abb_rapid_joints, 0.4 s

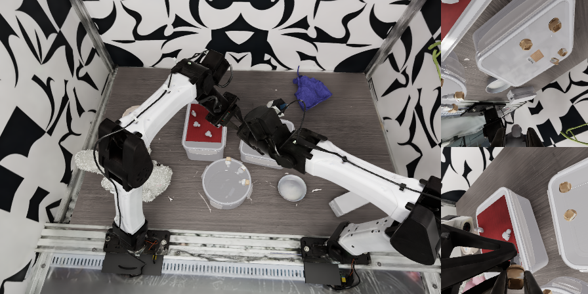R joints 50 84 68 -27 17 73, 303 -17 210, 66 35 -66, -25 -72 -64, 12. L joints -29 113 109 -68 34 -78, 326 2 200, -10 -62 -78, 71 -59 38, 18. Camera -99 29 843, 47 3 -88, 5 -100 -1
T_ROB_R: MoveAbsJ [49.7,83.7,67.6,-27.3,16.8,73.4], vmax, fine, tool0;
T_ROB_R: g_MoveTo 12.3;
T_ROB_L: MoveAbsJ [-29.5,113.4,109.1,-68.3,34.2,-78.3], vmax, fine, tool0;
T_ROB_L: g_MoveTo 17.9;

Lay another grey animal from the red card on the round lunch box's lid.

T_ROB_R: MoveAbsJ [50.2,82.6,67.5,-27.0,16.6,73.4], vmax, fine, tool0;
T_ROB_R: g_MoveTo 32.4;
T_ROB_L: MoveAbsJ [-25.2,108.4,102.8,-68.4,34.5,-78.5], vmax, fine, tool0;
T_ROB_L: g_MoveTo 0.0;
